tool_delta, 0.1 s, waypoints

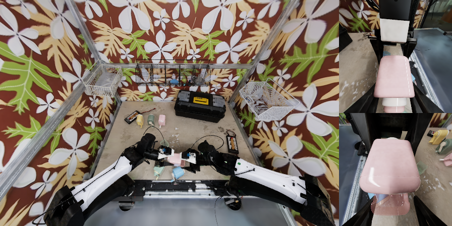R 84 666 171, -77 63 12, 11 -5 99, 74. L 16 635 173, 89 44 -9, -9 -1 -100, 54. Camera 795, 0 78 63, 100 0 0

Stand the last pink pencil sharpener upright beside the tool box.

R490495490504505503499 L496498500501498499459
